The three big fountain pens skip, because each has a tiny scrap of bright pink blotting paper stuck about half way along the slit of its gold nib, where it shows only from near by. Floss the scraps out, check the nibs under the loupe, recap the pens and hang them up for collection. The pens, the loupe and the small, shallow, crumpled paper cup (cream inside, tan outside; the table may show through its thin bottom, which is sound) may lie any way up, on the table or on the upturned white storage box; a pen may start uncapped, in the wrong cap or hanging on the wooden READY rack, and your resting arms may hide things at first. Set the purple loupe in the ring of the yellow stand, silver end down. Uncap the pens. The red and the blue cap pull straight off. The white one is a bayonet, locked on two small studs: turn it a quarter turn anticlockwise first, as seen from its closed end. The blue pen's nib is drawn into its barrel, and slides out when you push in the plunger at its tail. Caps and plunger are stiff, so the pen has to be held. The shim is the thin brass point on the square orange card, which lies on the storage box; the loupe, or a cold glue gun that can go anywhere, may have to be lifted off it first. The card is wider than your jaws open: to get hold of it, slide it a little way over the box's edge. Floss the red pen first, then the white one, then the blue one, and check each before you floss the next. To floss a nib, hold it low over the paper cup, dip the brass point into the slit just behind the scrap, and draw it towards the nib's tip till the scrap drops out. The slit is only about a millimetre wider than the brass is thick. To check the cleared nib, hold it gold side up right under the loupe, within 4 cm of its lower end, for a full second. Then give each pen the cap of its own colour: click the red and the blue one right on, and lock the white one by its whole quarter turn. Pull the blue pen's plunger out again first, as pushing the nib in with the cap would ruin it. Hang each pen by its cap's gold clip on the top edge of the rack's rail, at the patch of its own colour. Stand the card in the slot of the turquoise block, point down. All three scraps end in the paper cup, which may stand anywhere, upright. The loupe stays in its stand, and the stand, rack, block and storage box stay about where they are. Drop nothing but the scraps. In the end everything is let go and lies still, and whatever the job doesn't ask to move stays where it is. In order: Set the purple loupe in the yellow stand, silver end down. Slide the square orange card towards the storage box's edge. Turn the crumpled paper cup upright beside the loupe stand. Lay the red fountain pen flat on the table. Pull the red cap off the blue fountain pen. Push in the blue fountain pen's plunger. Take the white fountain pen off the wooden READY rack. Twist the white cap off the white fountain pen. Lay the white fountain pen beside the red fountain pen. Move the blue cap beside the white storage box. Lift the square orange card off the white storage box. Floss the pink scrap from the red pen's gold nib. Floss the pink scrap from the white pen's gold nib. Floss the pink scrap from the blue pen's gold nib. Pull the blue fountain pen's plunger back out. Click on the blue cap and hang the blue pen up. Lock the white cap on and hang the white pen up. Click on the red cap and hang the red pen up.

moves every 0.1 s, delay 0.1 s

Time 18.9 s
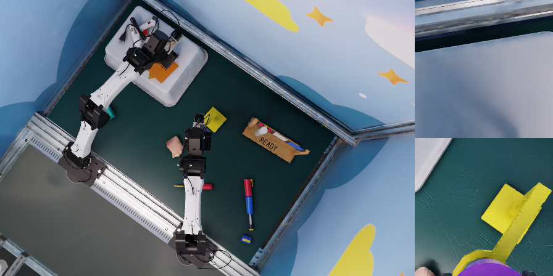C586 R494824284507582557599500489049 L466834367539582543572502431048

R500498500 L497508489
R500498501 L496510487497501502500
R500498500 L492510482496503503500
R500498500 L488511478495504504500
L484511473494506505500
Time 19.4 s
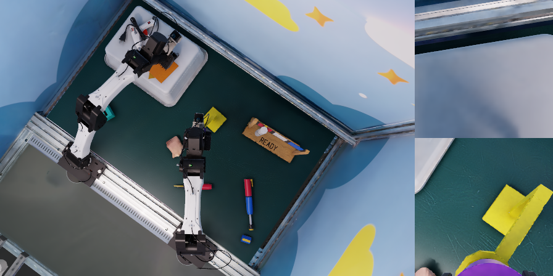C586 R494823284507582557599500489049 L466834367541579545572502431048

L481511469492508506500
L481512467491511507500
L481512466491512507500
L479513466491514508500
L477513465491515509500
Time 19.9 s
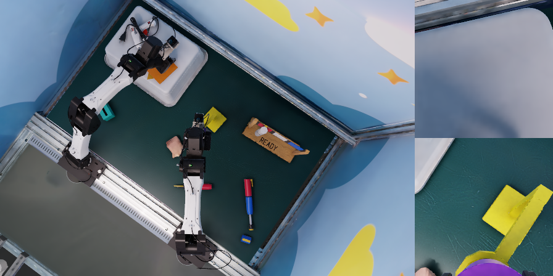C586 R494823284507582557599500489049 L462834361544580541565502424048

L477513465491515510500
L476514465491515510500
L475514465491514510500
L474514464490514511500
L475514466490513511500
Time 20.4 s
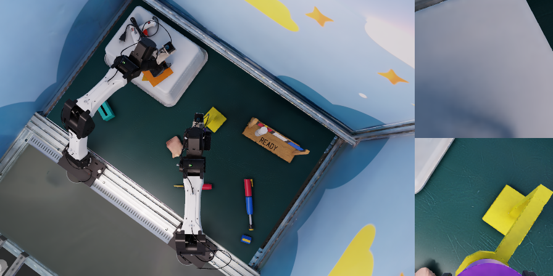C586 R494823284507582557599500489049 L459833356548581535555503417047

L476514469491511510500
L479514471491508509500
L482514474491506509500
L487513478491504509500
L490511480491503508500
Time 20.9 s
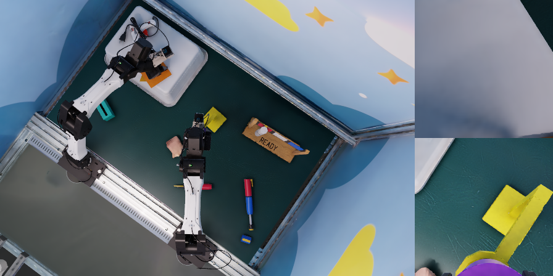C586 R494823284507582557599500489049 L456833353548582531548505412047

L494506482491503508500
L498501486491503507500
L500490489493502506500
L499479491495502504500
L484468483496502503500
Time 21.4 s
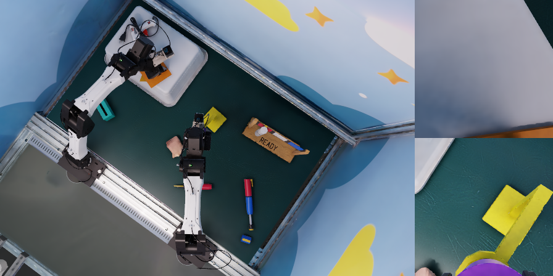C586 R494823284507582557599500489049 L455831352544586525547502412047

L469462476497502503500
L455459468497502502500
L447447465
L449442467
L456447469501503498500
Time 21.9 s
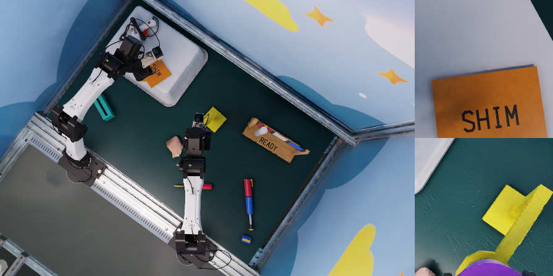C586 R494823284507582557599500489049 L441818346541588524548502412047

L473468473499504499500
L486485478497504500500
L495495483496504501500
L497496486497503500500
L498494488498503499500
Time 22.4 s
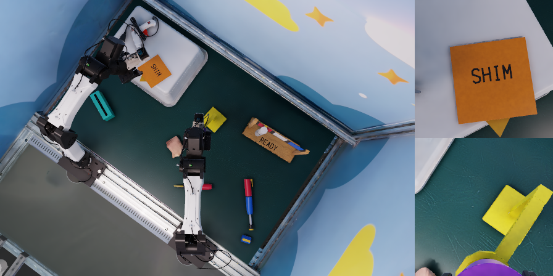C586 R494823284507582557599500489049 L435811342542587525547502412047

L499494489498503499500
L499493490
L499493493
L500492496
L500492498
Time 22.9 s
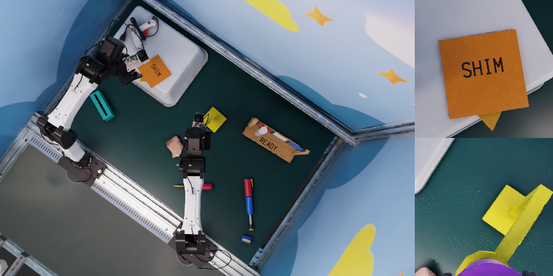C586 R494823284507582557599500489049 L434812339542588520545499411047

L501493500
L501496501
L501498502
L501498502
L501498502
L501499502
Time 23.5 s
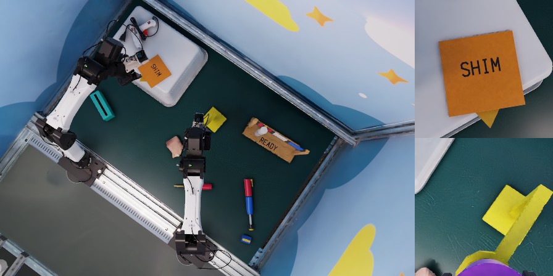C586 R494823284507582557599500489049 L434810339543588521545500411047

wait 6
L512508507501498500500
L523514514501496499500
L536523524501494498500
L547532530501492498500
L550538534500491498500
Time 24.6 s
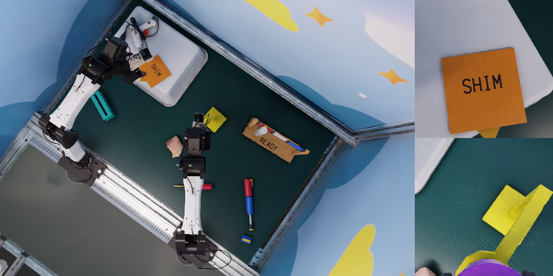C586 R494823284507582558599500489049 L440811342545586524546501411047

L550538535501490498500
L546533534502489498500
L542531532502489498500
L531529524501492498500
L520530518501494499500
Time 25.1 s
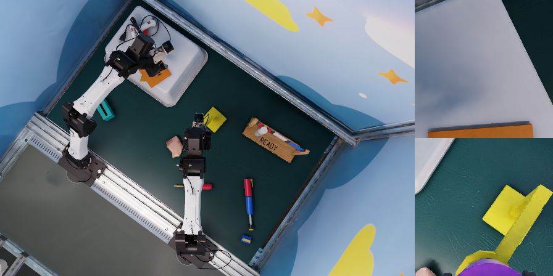C586 R494823284507582558599500489049 L459823353545585528553500415047

L509527512500495500500
L505525509500496501500
L503528505499497502500
L501531502498498503500
L499531501498498503500
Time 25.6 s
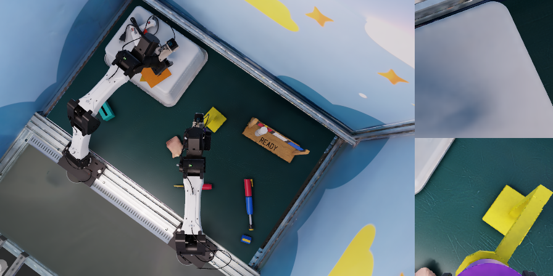C586 R494823284507582558599500489049 L462827356545583531556501417047

L499528500498498502500
L498524500
L498519500
L494512498
L489510494
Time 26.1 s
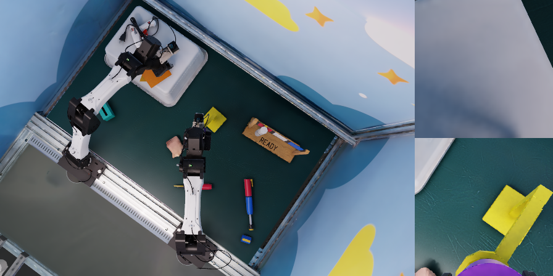C586 R494823284507582558599500489049 L461834356544584530556500417047

L482511489499499502500
L478511484497500504500
L478512484497500505500
L478512486496500505500
L478513488496500505500
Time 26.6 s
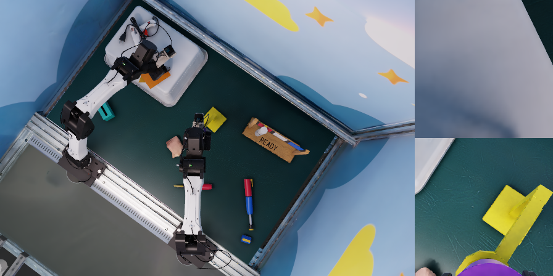C586 R494823284507581558599500489049 L458833352545583531556501417047

L478514488496500505500
L482515490496500505500
L485515491495500505500
L490514495495500505500
L493512496495499505500
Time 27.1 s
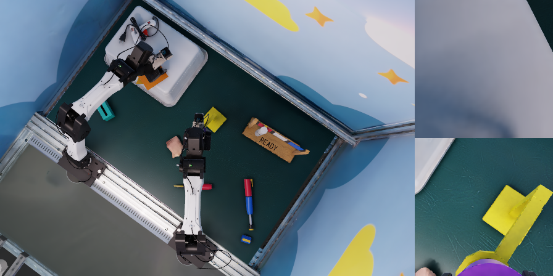C586 R494823284507581558599500489049 L455833350545584531555502416047

R500503500499500500500 L497507499495499505500
R500505501498500500500 L502502502496499504500
R500508501 L503493504497499503500
R500511501497500500500 L499490501496499504500
R500515502496500500500 L482486490495499505500
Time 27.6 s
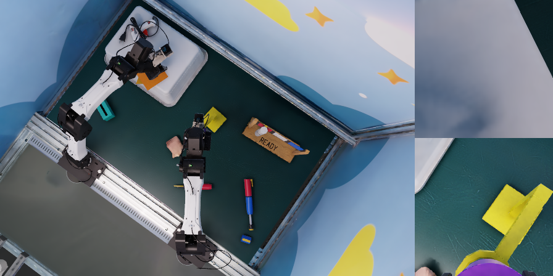C586 R494823284507582557599500489049 L456827352545584531554502416047

R500520503494500500500 L468484480495499505500
R500520503494500500500 L454481470495499505500
R500520503495500500500 L447468466497499503500
R501517503496500500523 L450461469
R501515503496500499523 L456466471
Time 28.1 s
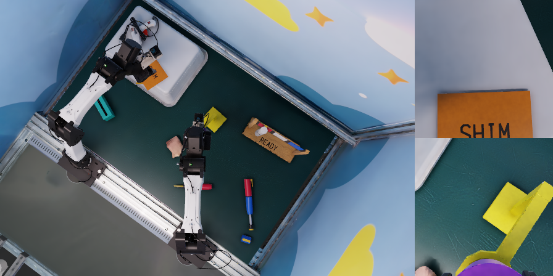C586 R494825284506582556599500489053 L444816345542586530556501417047

R501515502496500499515 L472487479497501502500
R501515502496500499500 L484505485495501503500
R501514502496500499500 L493515491495502504500
R501508502 L495516494495501503500
R501502501 L497512496496501503500
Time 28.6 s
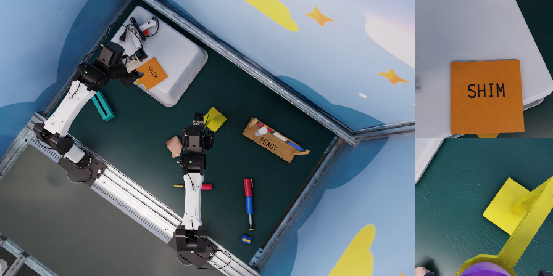C586 R494829285506585553599500489072 L436807339543585531556502417047

R501498500 L497511496497501502500
L497510497497500502500
L498508499
L499502501
hold
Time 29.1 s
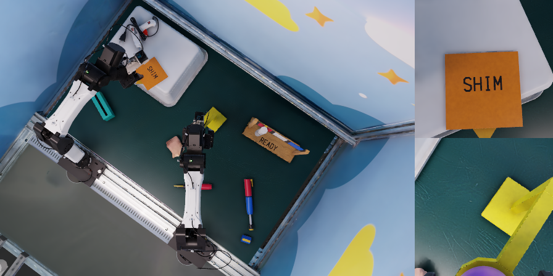C586 R494829285507585553599499488072 L435810338542586528555500417047

hold
hold
hold
R499494497 L505502492500507501540
R499490495 L509503482499515502540
R498479489 L517506463498530503524
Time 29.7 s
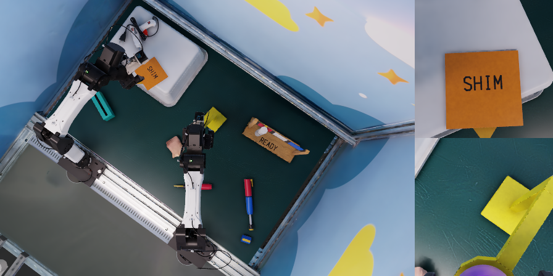C586 R494829285507585552599499488072 L435810338542587527553500415075

R497468484 L523508446497542504500
R498449480 L530510432497552503500
R499434478503500500500 L532511427497556501500
R503434470503500501500 L529520430497555498500
R505444458501499501500 L525528434497552496500
